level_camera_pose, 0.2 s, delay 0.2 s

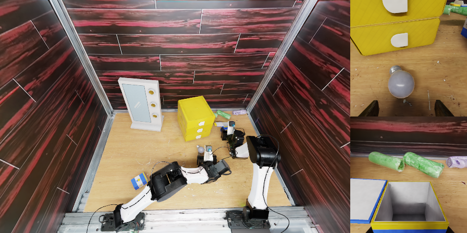R 373 832 614, -4 27 96, 100 -3 5, 49. L 190 830 414, -2 42 91, 100 1 2, 64. Camera 882, 1 75 66, 100 -1 0
R593708404496527596600497505049 L547707354498542591600501502064

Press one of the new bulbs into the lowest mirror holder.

R595708405503517599600501497047 L547708353497542591600501502064
